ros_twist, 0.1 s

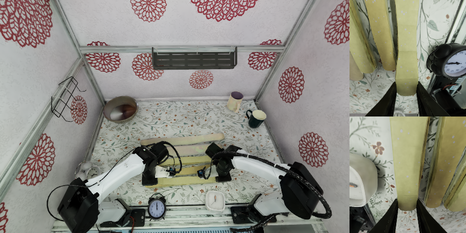R 167 -164 42, -1 -1 -100, 100 9 -2, 35. L 149 175 85, -1 1 -100, -100 -5 1, 35. Camera -119 70 892, 63 -2 -77, -3 -100 0

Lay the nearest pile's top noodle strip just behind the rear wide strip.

right_twist: {linear: {x: 0.015, y: 0.005, z: 0.120}, angular: {x: 0.02, y: -0.06, z: -0.09}}
right_gripper: {position: 0.025}
left_twist: {linear: {x: 0.001, y: 0.039, z: 0.016}, angular: {x: -0.02, y: 0.03, z: 0.02}}
left_gripper: {position: 0.024}
